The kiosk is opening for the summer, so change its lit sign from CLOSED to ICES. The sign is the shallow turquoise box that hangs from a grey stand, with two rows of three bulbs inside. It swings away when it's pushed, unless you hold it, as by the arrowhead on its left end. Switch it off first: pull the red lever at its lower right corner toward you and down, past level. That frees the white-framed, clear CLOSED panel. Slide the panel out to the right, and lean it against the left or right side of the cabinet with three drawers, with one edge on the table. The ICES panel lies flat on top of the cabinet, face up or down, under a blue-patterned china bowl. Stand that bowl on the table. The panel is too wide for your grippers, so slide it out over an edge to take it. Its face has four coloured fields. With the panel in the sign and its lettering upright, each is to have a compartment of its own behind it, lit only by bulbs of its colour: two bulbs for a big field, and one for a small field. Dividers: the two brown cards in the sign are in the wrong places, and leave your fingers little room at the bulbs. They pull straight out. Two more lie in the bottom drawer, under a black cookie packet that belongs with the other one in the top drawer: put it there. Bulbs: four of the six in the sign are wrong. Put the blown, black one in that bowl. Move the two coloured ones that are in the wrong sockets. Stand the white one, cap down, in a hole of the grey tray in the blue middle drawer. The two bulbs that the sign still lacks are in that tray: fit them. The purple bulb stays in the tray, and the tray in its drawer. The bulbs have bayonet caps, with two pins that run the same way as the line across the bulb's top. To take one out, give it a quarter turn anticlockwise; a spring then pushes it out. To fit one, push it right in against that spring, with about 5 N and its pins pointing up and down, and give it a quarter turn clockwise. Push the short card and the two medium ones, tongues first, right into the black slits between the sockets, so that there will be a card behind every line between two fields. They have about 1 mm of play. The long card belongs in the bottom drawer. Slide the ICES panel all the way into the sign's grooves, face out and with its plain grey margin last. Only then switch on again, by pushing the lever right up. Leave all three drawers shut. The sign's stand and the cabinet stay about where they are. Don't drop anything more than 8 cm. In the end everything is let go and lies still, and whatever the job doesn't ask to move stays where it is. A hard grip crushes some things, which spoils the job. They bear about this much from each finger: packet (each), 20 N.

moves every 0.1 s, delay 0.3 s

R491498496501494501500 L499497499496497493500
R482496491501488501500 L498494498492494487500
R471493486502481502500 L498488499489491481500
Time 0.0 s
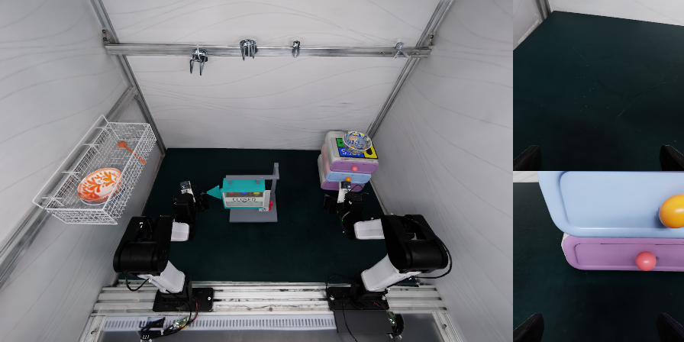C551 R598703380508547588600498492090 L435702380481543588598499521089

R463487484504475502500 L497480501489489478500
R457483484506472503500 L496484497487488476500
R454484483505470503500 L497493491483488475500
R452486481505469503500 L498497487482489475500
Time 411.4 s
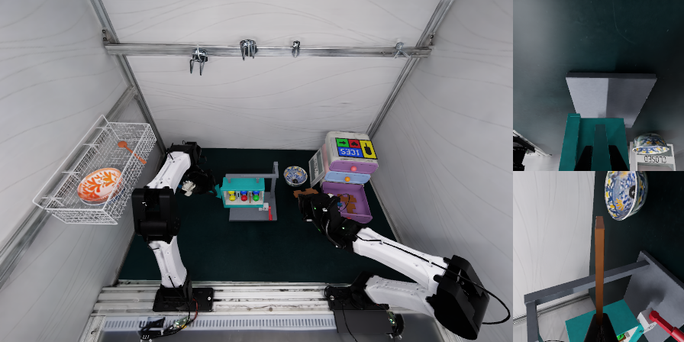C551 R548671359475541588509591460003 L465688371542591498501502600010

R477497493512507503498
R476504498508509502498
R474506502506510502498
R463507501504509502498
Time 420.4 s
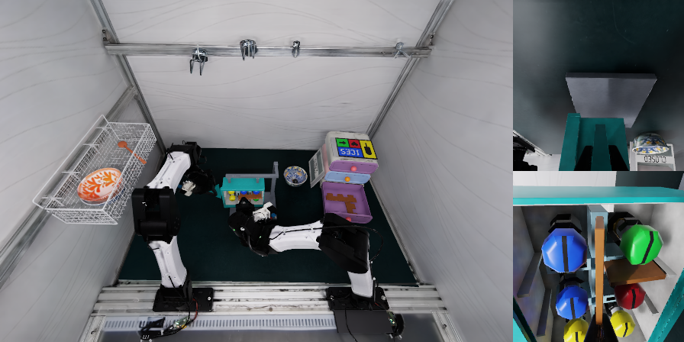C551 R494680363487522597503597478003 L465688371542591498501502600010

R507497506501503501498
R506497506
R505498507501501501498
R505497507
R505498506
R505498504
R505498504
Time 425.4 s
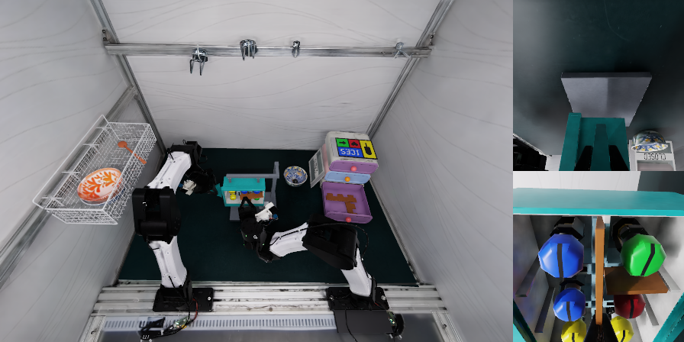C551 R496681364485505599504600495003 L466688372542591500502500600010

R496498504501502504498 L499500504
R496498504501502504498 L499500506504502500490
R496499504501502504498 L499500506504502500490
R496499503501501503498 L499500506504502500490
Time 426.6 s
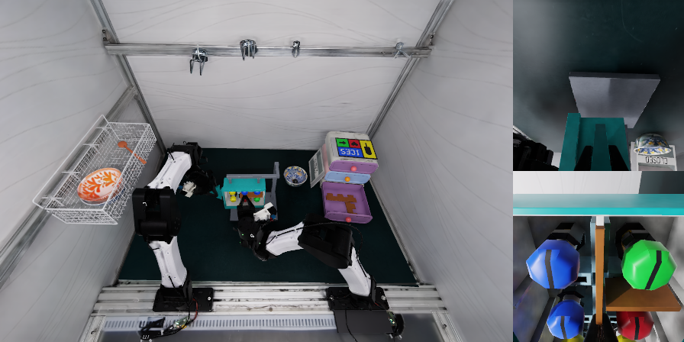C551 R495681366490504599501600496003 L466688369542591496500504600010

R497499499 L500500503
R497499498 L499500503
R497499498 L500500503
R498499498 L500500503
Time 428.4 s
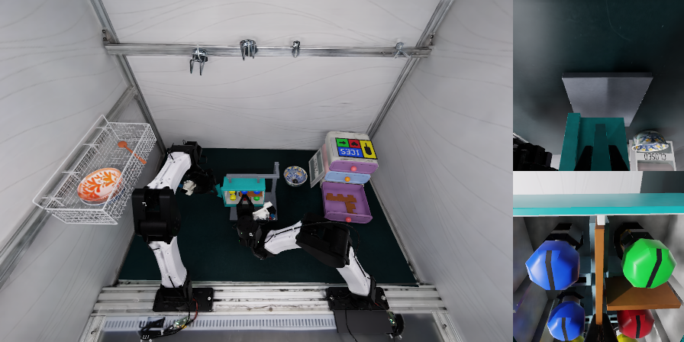C551 R495681368493503600500600497003 L466688372542591500502499600010

R496500503 L500500495497499500490
R496500504 L500500495497499500490
R496500503 L500500495497499500490
R496500503 L500500495497499500490
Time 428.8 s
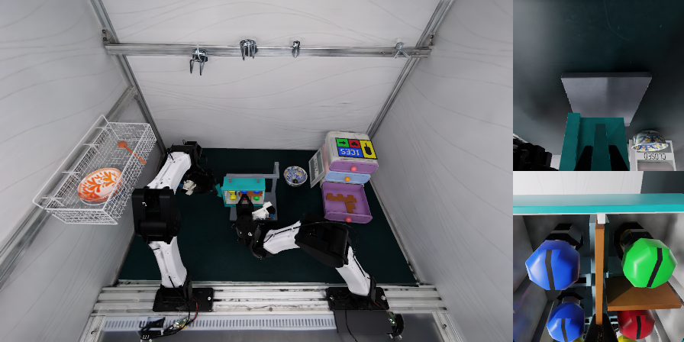C551 R495681368494503600500600497003 L466688372542591500502499600010

R496500502 L500500495497499500490
R496500502 L501500495497499500490
R496500502 L500500495497499500490
R496500502 L500500495497499500490
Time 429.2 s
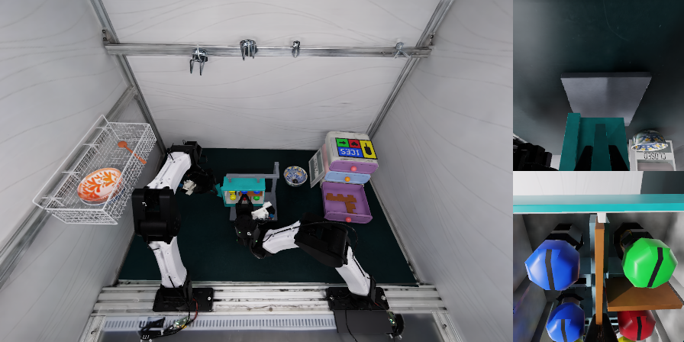C551 R495681368495503600500600497003 L466688372542591500502499600010

R496500502 L500500495497499500490
R497500502 L500500495497499500490
R497500502 L500500495497499500490
R497500502 L500500495497499500490
R497500502 L500500495497499500490
R497500502 L500500495497499500490
R499500500 L500500495497499500490
R500499498 L500500495497499500490
R500499498500499499514 L500500495
R500499498500499499514 L500500495
R500500498500499499511 L500500496
R499501496 L500500503
R499500496500498497500 L500500505503501500490
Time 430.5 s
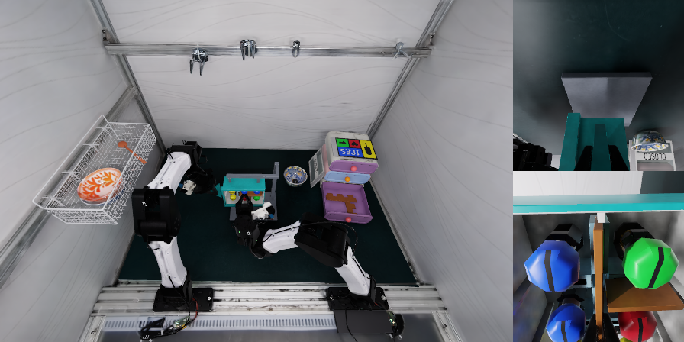C551 R495681369495503600499600497010 L466688371542591499501501600010

R499500496500498497500 L501500505503501500490
R499500491500499497500 L501500505503501500490
R499500487 L500500505503501500490
R500501484 L500500506503501500490
R500501485 L500500506503501500490
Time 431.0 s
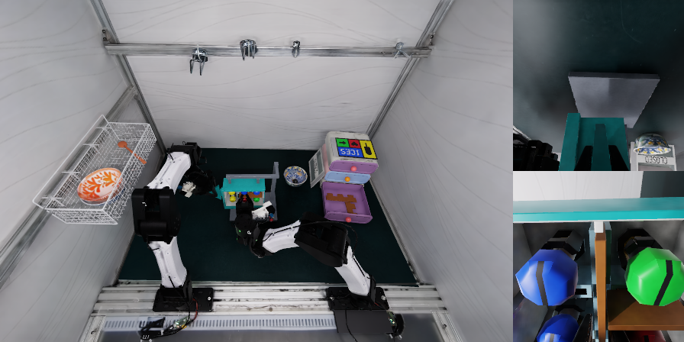C551 R495681369495503600499600497015 L465688369542591496500504600010

R501500484 L500500506503501500490
R500501482499499497500 L500500506503501500490
R500501480499499497500 L500500506503501500490
R500501478499499496500 L500500506503501500490
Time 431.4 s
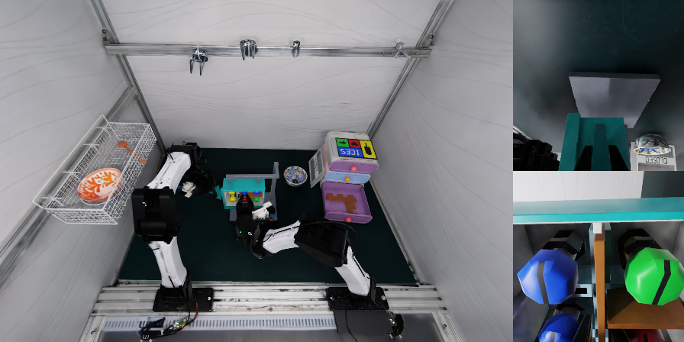C551 R495681368495502600498600498015 L465688369542591496500504600010

R500501480499500496500 L500500506503501500490
R500501484498500496500 L500500506503501500490
R501502487498500496500 L500500505503501500490
R501502488498500496500 L500500505503501500490
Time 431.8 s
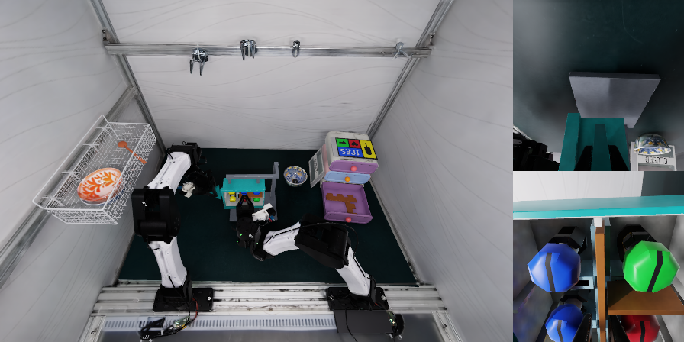C551 R495680366494502600497600498015 L465688369542591496500504600010

R501502488498500496500 L500500505
R501502488499500496500 L500500504
R501502490499500496500 L500500503
R501505494499500496500
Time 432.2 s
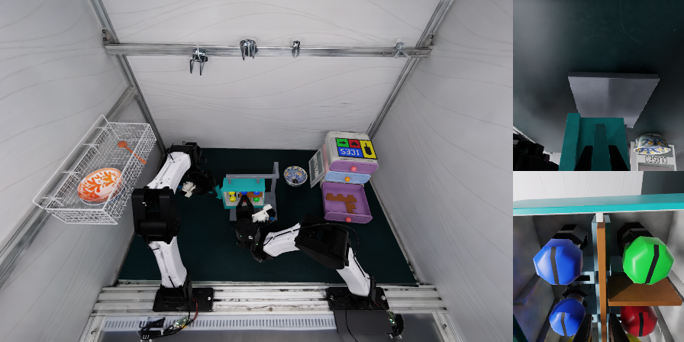C551 R495680365495502600497600498015 L465688370542591497500503600010

R501509498498500495500
R501510500498500495500
R500507500499500497500
R499505500
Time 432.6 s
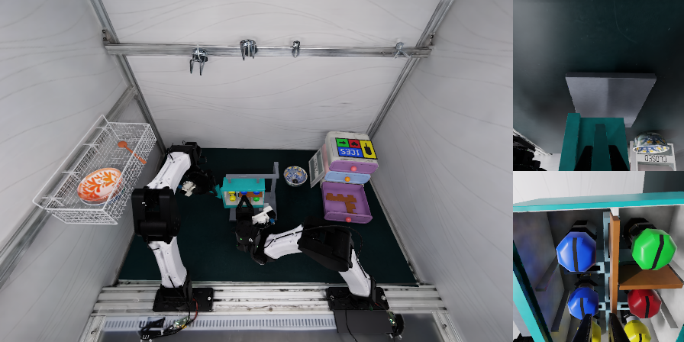C551 R495678362495502600497600498015 L465688370542591498501502600010

R499503500
R499503500
R499503500
R499503500
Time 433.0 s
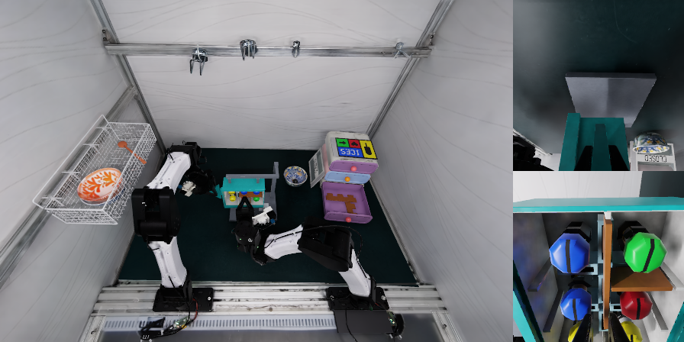C551 R495680362495503600500600497015 L465688370542591498501502600010

R499503500
R499503500
R499503500
R499503500
R499503500
R499503500
R499504501500500499494
R500504501500500499494
R500503501500500500487
R500502501500500500491
R500501504
R500501507
R500500508
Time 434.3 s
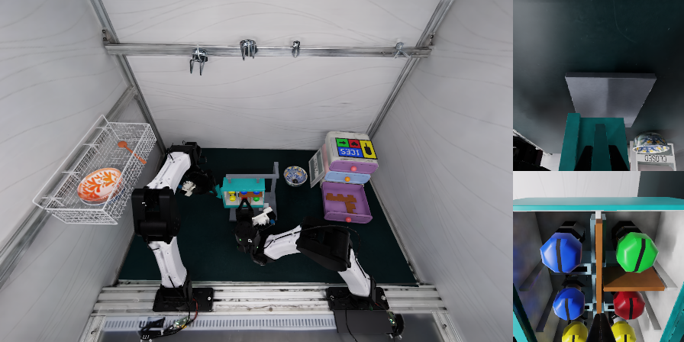C551 R495681362495503600501600497000 L465688370542591498501502600010

R500499510
R499497512
R499496512
R499496511
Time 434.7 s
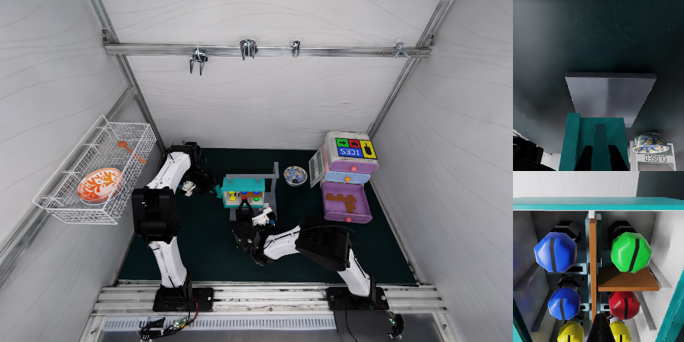C551 R495682362495504600501600497000 L465688370542591498501502600010

R498496508
R498496506
R498496506
R498496506
